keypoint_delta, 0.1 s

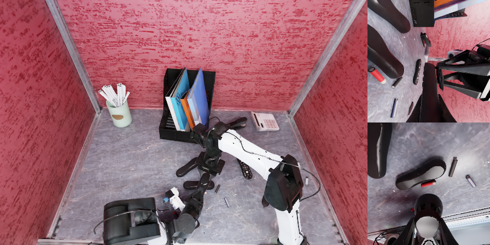R 105 779 375, -10 98 -19, 89 0 -45, 33. L 78 800 314, 46 13 88, 6 -99 11, 20. Camera 910, 1 76 65, 100 -1 0

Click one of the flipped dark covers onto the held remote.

R500505503505501496497500500 L500500500499520498501480502
